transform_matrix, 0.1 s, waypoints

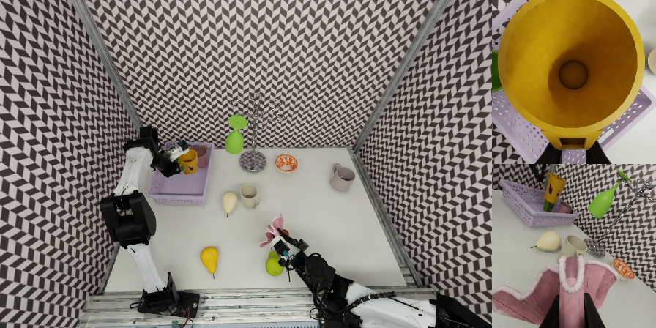R 214 -48 168, 79 59 -16, 59 -64 49, 18. L 449 377 172, 38 -22 -90, -62 -78 -7, 23. Camera -69 44 879, 63 5 -77, 9 -100 1
right matrix: -0.189 0.586 0.788 0.214 0.482 -0.644 0.594 -0.048 0.856 0.492 -0.161 0.168; gripper: 0.018
left matrix: 0.688 -0.617 0.381 0.449 -0.579 -0.784 -0.225 0.377 0.438 -0.066 -0.897 0.172; gripper: 0.023

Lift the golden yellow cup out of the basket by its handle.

right matrix: -0.193 0.584 0.788 0.214 0.475 -0.647 0.596 -0.048 0.859 0.490 -0.152 0.168; gripper: 0.000
left matrix: 0.239 -0.911 0.336 0.383 -0.869 -0.355 -0.345 0.285 0.434 -0.209 -0.876 0.207; gripper: 0.000
